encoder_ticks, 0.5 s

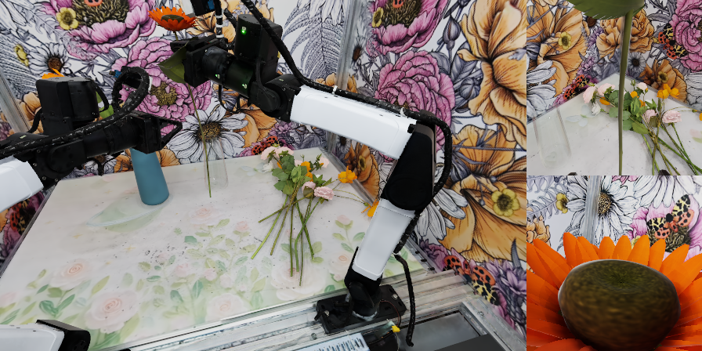R joints 46 86 93 6 0 -8, 332 28 533, 69 69 23, 67 -73 13, 3. L joints -30 64 66 -14 20 1, 291 68 388, 63 -75 -19, -76 -65 5, 46. Camera -284 7 633, 80 -20 -57, -25 -97 0
2567,3027,3106,2112,2052,1954,3,1711,2772,2804,1887,2274,2054,46

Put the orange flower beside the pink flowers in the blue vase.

2567,3027,3106,2112,2052,1954,0,1664,2893,2890,1941,2230,2020,45
